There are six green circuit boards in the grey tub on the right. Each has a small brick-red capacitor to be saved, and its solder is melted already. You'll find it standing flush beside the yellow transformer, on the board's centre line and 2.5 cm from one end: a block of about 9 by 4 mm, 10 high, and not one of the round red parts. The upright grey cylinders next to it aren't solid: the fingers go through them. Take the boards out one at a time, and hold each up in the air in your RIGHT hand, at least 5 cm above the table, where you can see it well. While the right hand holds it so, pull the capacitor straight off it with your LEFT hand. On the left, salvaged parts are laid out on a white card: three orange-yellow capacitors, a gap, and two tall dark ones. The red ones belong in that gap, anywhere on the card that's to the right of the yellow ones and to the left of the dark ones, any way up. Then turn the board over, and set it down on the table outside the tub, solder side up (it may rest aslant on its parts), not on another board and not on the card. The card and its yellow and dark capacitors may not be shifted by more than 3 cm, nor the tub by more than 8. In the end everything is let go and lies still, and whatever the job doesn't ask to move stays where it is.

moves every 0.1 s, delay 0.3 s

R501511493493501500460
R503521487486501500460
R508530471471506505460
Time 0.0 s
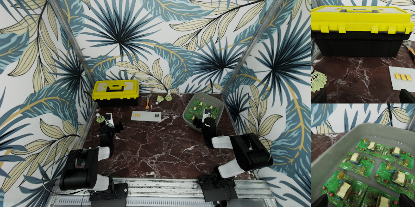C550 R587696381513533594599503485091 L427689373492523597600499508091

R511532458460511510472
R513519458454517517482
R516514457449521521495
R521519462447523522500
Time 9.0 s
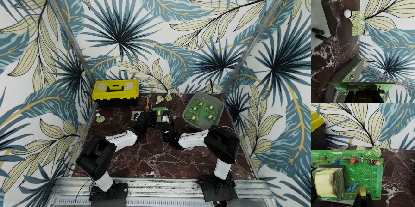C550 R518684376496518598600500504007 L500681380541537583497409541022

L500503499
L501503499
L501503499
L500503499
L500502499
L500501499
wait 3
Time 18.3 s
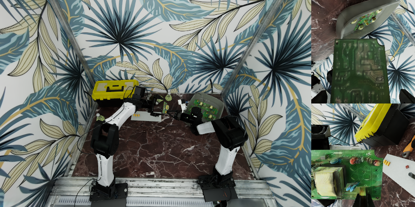C550 R520683383410502543524585547007 L515667380591541511516443581090

R498501499 L505515502
L504510501
L502503500
hold
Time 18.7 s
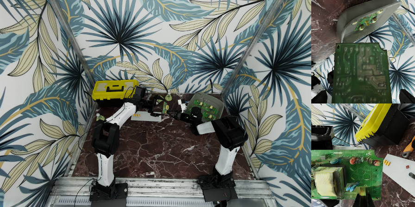C550 R520683383410501543524585547007 L515669381591541510516445582090

hold
hold
hold
L497498500500499500500
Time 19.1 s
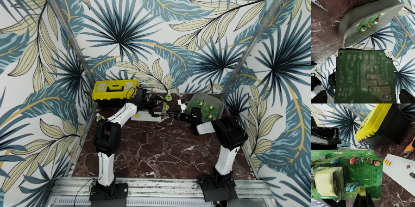C550 R519683382410501543524585547007 L516671381591541509517445582090

L494497499
L489495499500497500500
L483493498500496500500
L483492496500496500500
L481489496500496500500
L486488497501497500500
L490490496
L493493495
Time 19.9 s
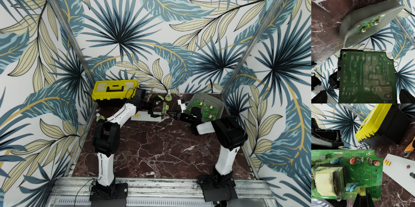C550 R519683382410501543524585547007 L514672381590542510516446583090

L493494495
L493494495
L493494495
L494495495
L496497497
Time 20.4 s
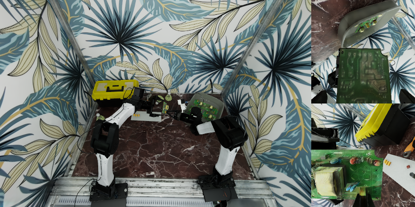C550 R519683382410501543524585547007 L513670381590541511514445583090

L498501498
L499503499
L499504500
L500502500
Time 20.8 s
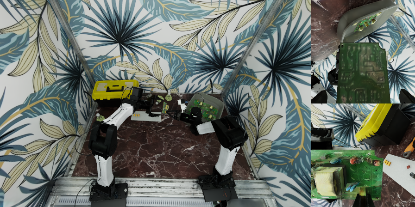C550 R519682382410501543523585547007 L511668380590541512514445582090

hold
hold
hold
hold
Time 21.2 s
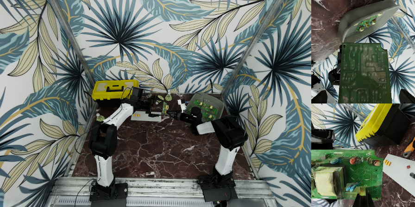C550 R519683382410501543523585547007 L511668380590541512514445583090

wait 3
L504502502501501500500
L507502503
L513504504502503500500
L517505506502504500500
L518507506502504500500
L518509505502504500500
L512509504
L508506505
L506504506
L506503506
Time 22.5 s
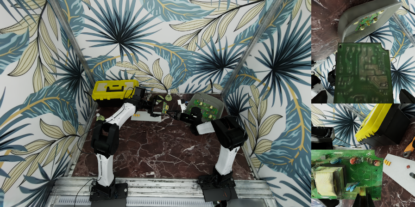C550 R519683382410501543524585547007 L515669380591541510516445582090

L506503506
L506503506
L505503504
L504502502
L502500502
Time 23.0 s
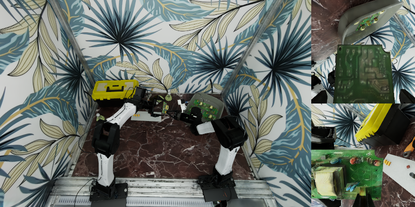C550 R519683382410501543524585547007 L515670381591541510516445582090

L501498502
hold
hold
hold
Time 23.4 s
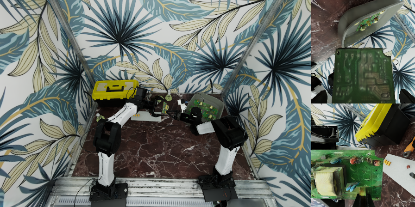C550 R519683382410501543524585547007 L517671381591541509517444581090

hold
L500501500499500500460
L499501500499500500460
L500500500500500500460
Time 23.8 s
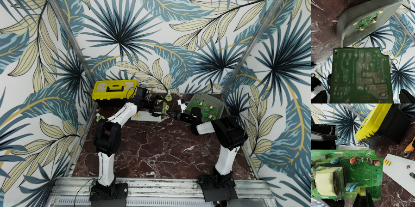C550 R519683382410501543524585547007 L517670381591541509517443581090

L500500500500500500460
L499500500500500500460
R501500497500498500517
R501500495500498501517 L499500499
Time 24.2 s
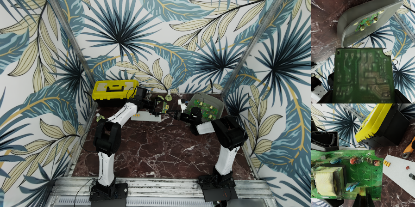C550 R520682383410501544524585547007 L517671381591541509517444581072

R508503492499497500514 L495506498501501503490
R515507490497498498500 L490511498503501506490
R529523489489501492500 L482522497509502515490
R541534489483504487500 L476530497516503524490
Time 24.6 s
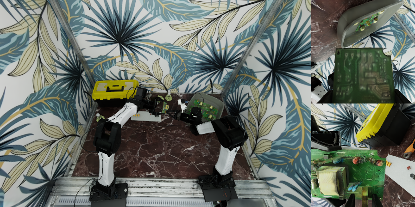C550 R519682382410500543523585548023 L517671381591541509517443581072

R551536493479510480500 L474535496525504535490
R556538495476513475500 L474536496532505543490
R560538498473516469500 L479533489538506551490
R564538503470519464500 L484529479542508556490
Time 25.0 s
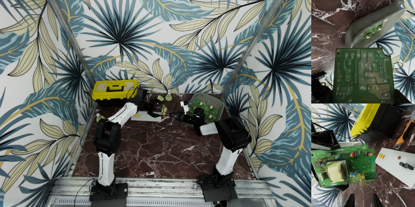C550 R527687380411510544529587540023 L513678381584552512528439574072

R569535508469521461500 L489523470544509557490
R574534507467523458500 L489518472546508556490
R578535504465523457500 L490518477544507551490
R579535503463524457500 L492519480542506546490
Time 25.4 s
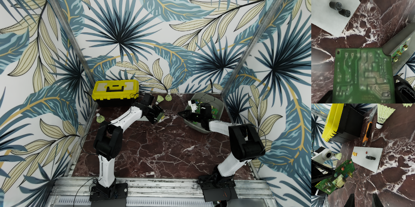C550 R545691384426540554556582516023 L510693375554580527564440549072

R577540502462524459500 L494522482535505538490
R575538500463523460500 L495524482529505530490
R568536499467521465500 L493521490520503520490
R562532501471519468500 L490524495512500514490
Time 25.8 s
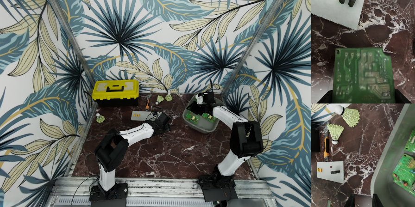C550 R564691394460574555581556483023 L512706360520584550593468516072

R550532501477516476500 L488515501507498509490
R540531502482513481500 L488507504506497506490
R529528494486509487500 L489500504505497504519
R522524490490507492500 L489500504504497504519
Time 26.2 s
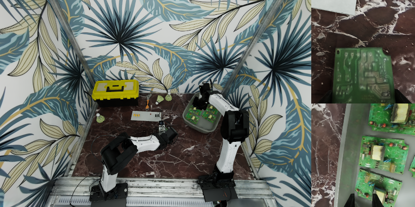C550 R580697403494592540588523458023 L513715354509578562599485504072

R517518485491505494500 L487502502503497505517
R515514484492504496500 L486503500501497505500
R513514484492504496500 L483500495499498507500
R512513484492504497500 L479496491498497509500
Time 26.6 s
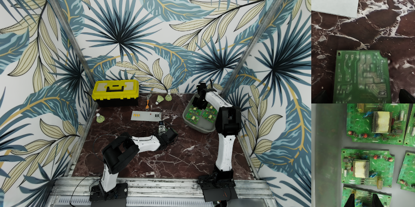C550 R585704406506594532587511452023 L513715355508576564599486504090

R512513484492504497500 L480481490498498509500
R512513484492503497500 L482464491500497507500
R512513484492503497500 L492450496503498501500
R512513485492503497500 L498445499506498498500
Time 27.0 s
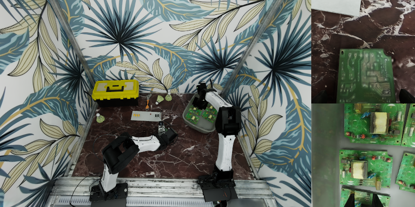C550 R585704406507594532587510451023 L511716354505578563599489505090

R511512485493503498500 L496462499505498499500
R507509488494502498500 L491480498503497502500
R503504493497501499500 L488491497501497503500
R500500498 L489492498501497503500
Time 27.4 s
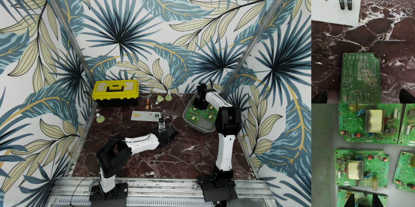C550 R587705405509595529586507449023 L512704354507576564599488504090

L490491499502497502500
R499498501 L491491499502497502500
R499498501 L492491499502497501500
R499498501 L494492500
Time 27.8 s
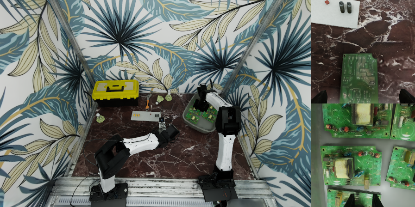C550 R588707402511596525585504448023 L511703353506577564599489504090

L497496500
hold
L500502499
L500502499
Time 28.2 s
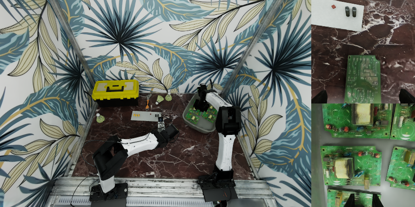C550 R588707402511596525585504448023 L510701353504575565599489506090

L500502499
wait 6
R501499500
R502499500
R503505500499500500500
R503511500498500500500
R503518499496500500500
R503526499494500500500
R502528499494500500500
R501524501495500500500
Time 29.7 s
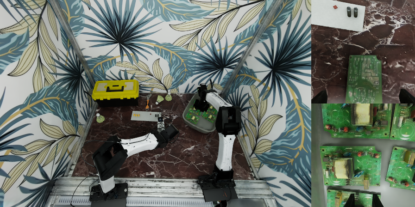C550 R589707402511596525585504447023 L509701353503575566599490506090

R500512503
R500505505
R500502505
R500503504
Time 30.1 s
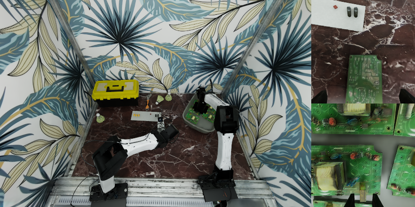C550 R589715401511598519585500447023 L509701353503575566599490506090

R500503504
R500503504
R500503503
R500503501
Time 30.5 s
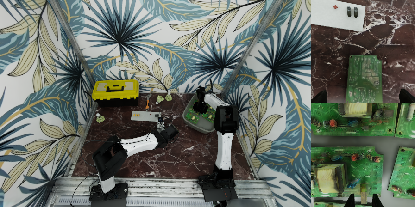C550 R589715402511598519585501447023 L509701353503575566599490506090

R501502500
hold
hold
hold
